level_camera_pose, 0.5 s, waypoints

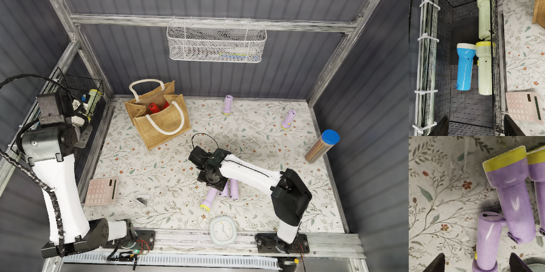R 35 882 315, -3 100 8, 92 6 -40, 61. L -410 561 370, -47 69 55, 81 59 -4, 53. Camera 968, 0 85 53, 100 0 0
R509720329497600508592506460061 L397640342453569555581559496053

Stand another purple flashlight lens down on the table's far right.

R509719321498600496590500456062 L397640342453569554581559496053
